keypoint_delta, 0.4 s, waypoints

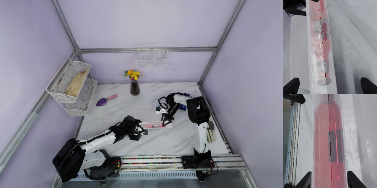R 160 842 410, -55 63 -54, -2 65 76, 54. L -17 810 351, 58 72 39, -7 52 -85, 93. Camera 888, -1 76 65, 100 1 0

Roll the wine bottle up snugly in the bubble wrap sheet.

R501508494509496496510489469 L496511500491505516474496522
